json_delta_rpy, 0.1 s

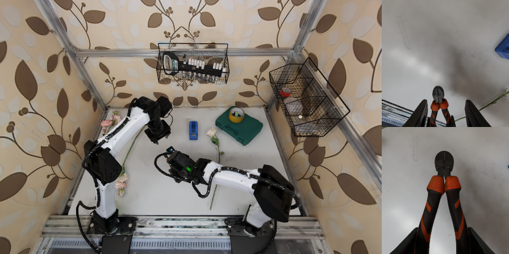R 226 17 125, 47 38 -80, 65 -76 2, 56. L 343 98 197, 9 -4 -100, 61 -79 8, 44. Camera -139 -61 899, 62 2 -78, 1 -100 -2

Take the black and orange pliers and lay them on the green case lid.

{"right": {"position": {"x": 13.2, "y": -18.7, "z": 0.8}, "rotation": {"roll": 0.0, "pitch": -0.1, "yaw": -3.0}, "grip": 0.17}, "left": {"position": {"x": 10.1, "y": 2.5, "z": -0.4}, "rotation": {"roll": 1.3, "pitch": -2.6, "yaw": -5.0}, "grip": 0.43}}
